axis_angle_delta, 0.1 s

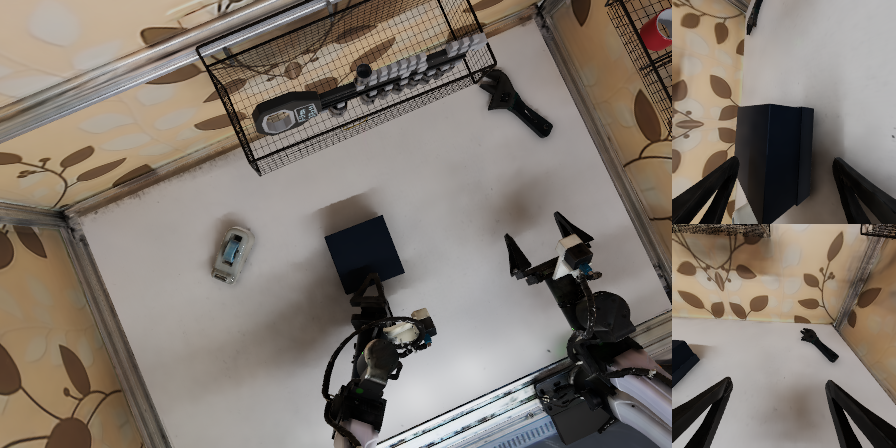R 339 -291 141, 98 0 -21, 0 -100 1, 93. L 340 16 66, 67 -48 -56, -65 -1 -76, 93. Camera 451 61 976, 5 -3 -100, -40 -91 0

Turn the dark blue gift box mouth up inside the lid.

right position: 0.0 0.0 0.0
left position: -0.3 -0.1 0.7; rotation: 0.07 -0.20 -0.98 1.0; gripper: 9.3
